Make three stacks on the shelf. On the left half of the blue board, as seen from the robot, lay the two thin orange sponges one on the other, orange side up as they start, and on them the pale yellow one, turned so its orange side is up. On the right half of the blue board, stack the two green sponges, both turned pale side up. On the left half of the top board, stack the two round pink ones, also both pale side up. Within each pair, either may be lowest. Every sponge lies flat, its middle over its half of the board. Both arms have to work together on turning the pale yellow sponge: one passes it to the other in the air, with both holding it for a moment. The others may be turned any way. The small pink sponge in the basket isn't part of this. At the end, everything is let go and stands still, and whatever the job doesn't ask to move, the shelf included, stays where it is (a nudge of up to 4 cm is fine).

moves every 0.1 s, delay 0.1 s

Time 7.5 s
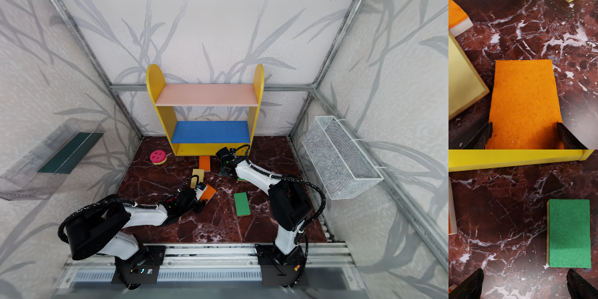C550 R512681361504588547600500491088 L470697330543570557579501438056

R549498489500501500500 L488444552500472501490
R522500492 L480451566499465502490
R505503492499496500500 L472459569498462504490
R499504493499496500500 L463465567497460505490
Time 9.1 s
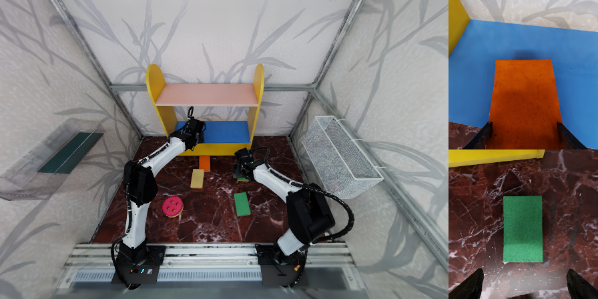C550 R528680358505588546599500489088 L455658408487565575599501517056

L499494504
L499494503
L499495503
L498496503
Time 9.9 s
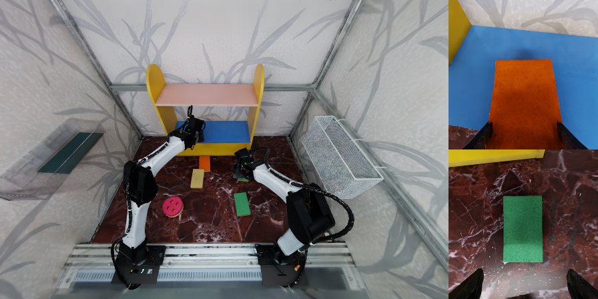C550 R528680358505588546599500489088 L455656409487564576599501516056

hold
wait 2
R497503508503500501500 L501503502498499501490
R494507515506499502500 L502506505497499501490
R494522519505499502500 L506509516499499501490
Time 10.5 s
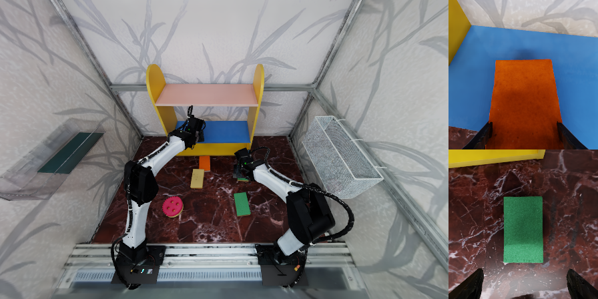C550 R527680359505588548599501489088 L455656410487564576599501516056

R495538521503499501500 L509512522500499500490
R499550519499499499500 L508515521
R502554514497499498500 L506516515501499500490
R504541511 L501513506
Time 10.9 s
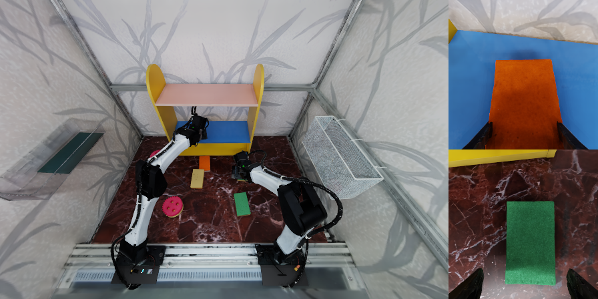C550 R526690362503587549600501491088 L459660417487564576599500516056

R504529510499500499500 L499508502500499500490
R503518508 L500503502
R502514506 L499503502
R503512504 L499502501501499500532
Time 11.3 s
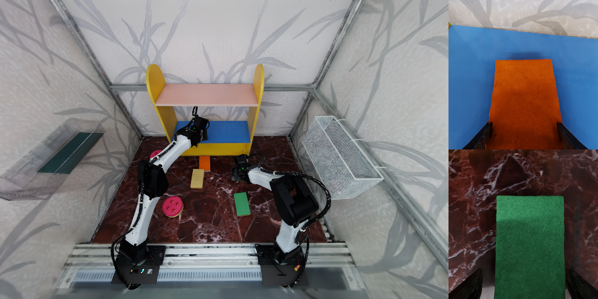C550 R526697364504587549600500491088 L459662417487564575599501516056

R503512502 L499502501501499500532
R504513501497501499460 L499501501501499500522
R504514501496501499460
R504514500496501499470 L499502500
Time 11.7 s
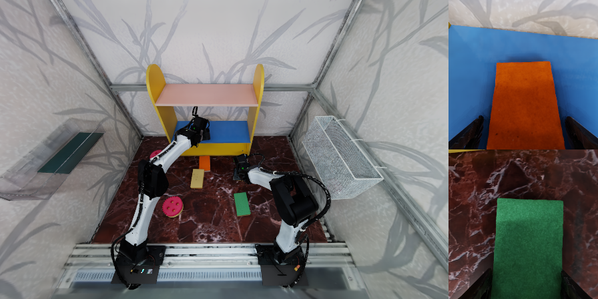C550 R526697365503587550600501492061 L459662417487564576599501516087

R504511500497501499484 L499502500
R504509499497501499484 L499502499
R503508499497500499484
R503508498497500499490
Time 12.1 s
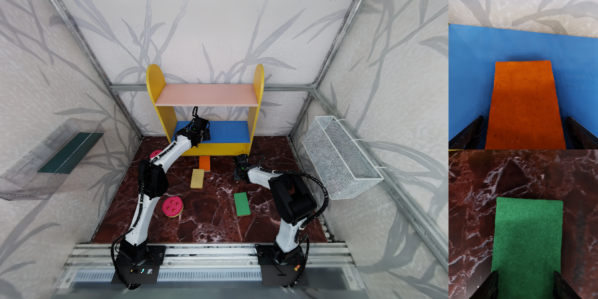C550 R526698366504587550600501491054 L459663417487564576599501516087

R503508496497500499490
R503508496497500499490 L500498500
R503508496497500499490 L500498500
R503508496497500499490 L500498500
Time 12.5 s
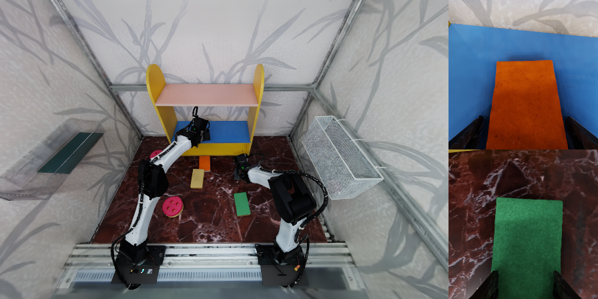C550 R526698366504587550600501491054 L459663417486564576599502517087

R503508496497500499490 L500498500
R503508495497500499490 L501498499
R502508495497500499490 L500498500
R503508495497500499490 L500498500
R504503490494500498490 L501495497
R506499484491499497490 L501492494501499499500
R492476497498492501490 L504487480
R478454510506485506490 L507482466500499498500
R456440523518471512490 L516483448494502490500
R438427536531460518490 L527484439489506481500
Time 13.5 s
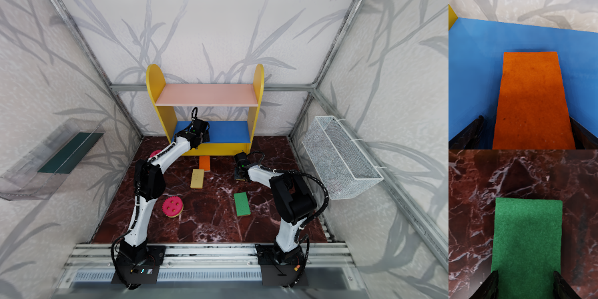C550 R525696366499588547600502499054 L458663412485565575598501519087

R431422536541453519490 L529482437481508467500
R430422530546450518490 L527480439475507455500
R436421515550450513490 L524474439469505448500
R439414507555451511490 L518472436463503445500
